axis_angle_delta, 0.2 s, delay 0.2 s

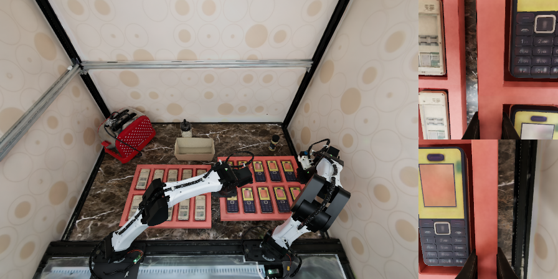R 282 -503 91, 26 1 -97, -1 -100 -1, 21. L 226 -121 87, 28 2 -96, 1 -100 -2, 22. Camera -129 -55 885, 64 -1 -77, -1 -100 0

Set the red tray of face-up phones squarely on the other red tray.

right position: 0.0 0.3 -0.2; rotation: 0.97 -0.04 -0.26 0.7; gripper: 1.0
left position: 0.1 0.4 0.2; rotation: 0.52 -0.75 -0.40 0.7; gripper: 0.9
